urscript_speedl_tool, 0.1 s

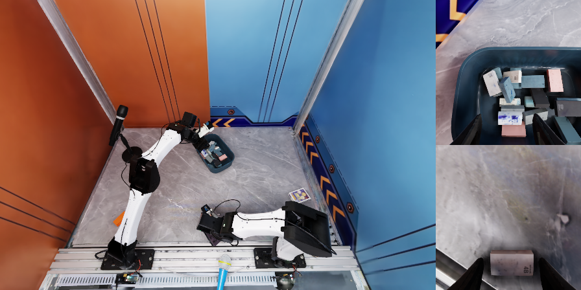R -13 862 232, -20 95 26, 79 0 61, 63. L -75 768 665, 52 78 34, 54 1 -84, 57. Camera 874, 0 76 64, 100 1 0

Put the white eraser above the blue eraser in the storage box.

speedl(in_tool([0.000, -0.001, 0.009, 0.00, 0.00, 0.00]), a=5) # right
rq_move(83) # right
speedl(in_tool([-0.143, 0.016, -0.190, 0.30, -0.24, -0.59]), a=5) # left
rq_move(71) # left
